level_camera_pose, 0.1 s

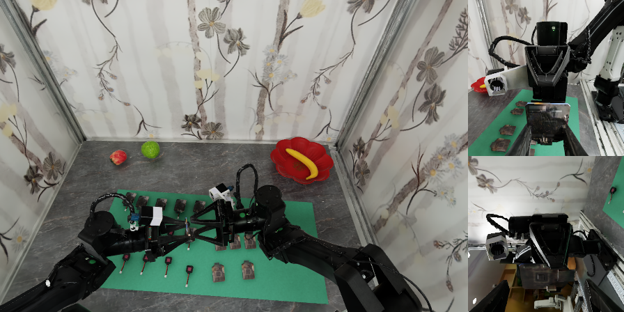R -67 614 313, -99 1 -17, 2 100 -2, 75. L -100 624 305, 98 2 20, 20 -2 -98, 33. Camera 874, 3 74 67, 100 -4 0
R483653328401501483502600498075 L475656326598502520520498402033

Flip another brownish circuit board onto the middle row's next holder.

R487654328401509487508599510075 L472656325597507523523490403022
